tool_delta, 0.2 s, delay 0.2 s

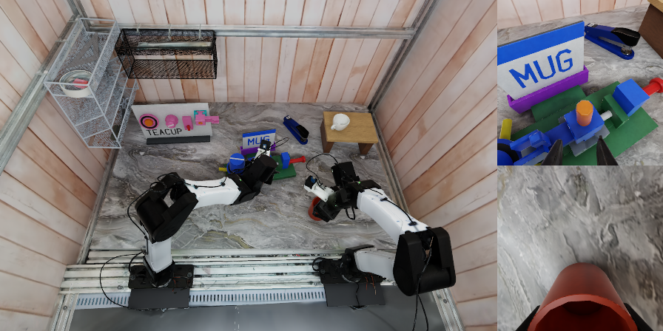R 274 897 399, -25 95 21, 65 1 76, 66. L 71 829 544, 26 50 83, 95 1 -31, 28. Camera 950, 2 84 54, 100 -2 0

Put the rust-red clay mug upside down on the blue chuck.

R498493481504496501495 L504504492491491490508
